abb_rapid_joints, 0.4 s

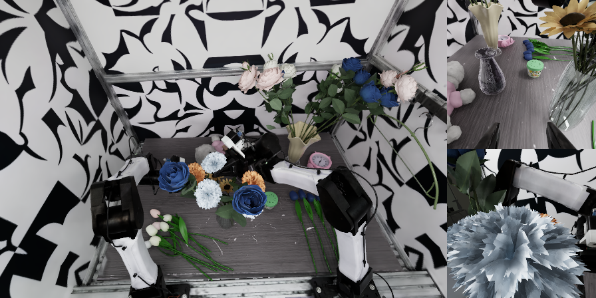R joints 35 118 84 60 -84 39, 287 94 315, -47 88 4, 85 47 -24, 9. L joints 9 113 81 -72 74 104, 353 191 185, 7 -97 -25, -100 -8 2, 41. Camera -75 68 824, 67 0 -74, -4 -100 -3
T_ROB_R: MoveAbsJ [34.8,118.3,83.8,59.6,-83.8,38.8], vmax, fine, tool0;
T_ROB_R: g_MoveTo 8.9;
T_ROB_L: MoveAbsJ [9.4,112.7,81.3,-71.8,74.4,104.2], vmax, fine, tool0;
T_ROB_L: g_MoveTo 41.4;

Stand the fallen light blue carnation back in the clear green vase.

T_ROB_R: MoveAbsJ [34.8,118.6,84.0,61.3,-83.7,39.3], vmax, fine, tool0;
T_ROB_R: g_MoveTo 25.8;
T_ROB_L: g_MoveTo 42.0;
